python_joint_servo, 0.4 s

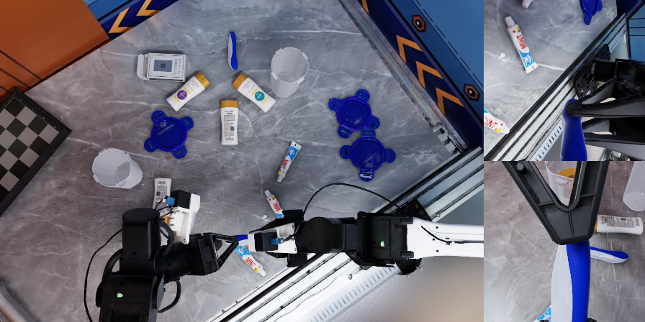R joints 54 53 34 -14 -5 -3, 171 -42 180, 42 73 -54, 87 -49 0, 21. L joints -35 88 74 -55 47 -21, 201 15 214, -22 -74 -63, -29 -57 77, 46. Camera 216 -34 1023, 12 -8 -99, -56 -83 0
right.servo_j([0.935, 0.922, 0.587, -0.239, -0.094, -0.054])
right.gripper.move(0.021)
left.servo_j([-0.613, 1.536, 1.293, -0.957, 0.822, -0.370])
left.gripper.move(0.046)

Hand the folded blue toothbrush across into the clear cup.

right.gripper.move(0.000)
left.servo_j([-0.645, 1.506, 1.233, -0.842, 0.784, -0.439])
left.gripper.move(0.002)
